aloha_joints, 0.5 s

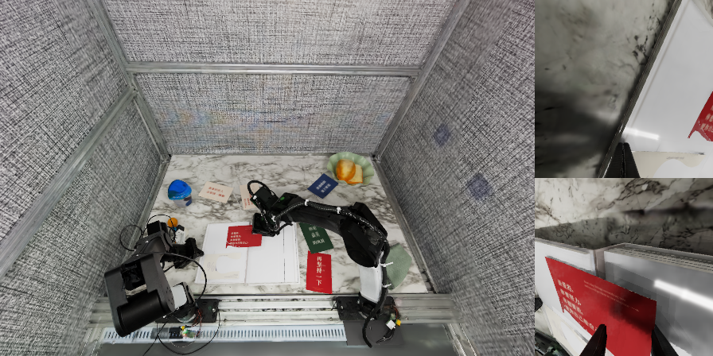R joints 51 114 85 -41 -13 56, 256 69 61, 4 39 -92, -4 -92 -39, 35. L joints 27 74 27 -41 35 -1, 190 292 19, 28 -50 -82, 36 -74 57, 0. Camera -141 52 868, 64 -2 -77, -2 -100 2
[0.467, 1.286, 0.467, -0.716, 0.604, -0.022, 0.00, 0.896, 1.995, 1.484, -0.715, -0.225, 0.969, 0.38]

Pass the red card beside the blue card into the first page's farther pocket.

[0.466, 1.292, 0.463, -0.733, 0.600, -0.023, 0.00, 0.945, 2.092, 1.605, -0.722, -0.241, 1.028, 0.39]
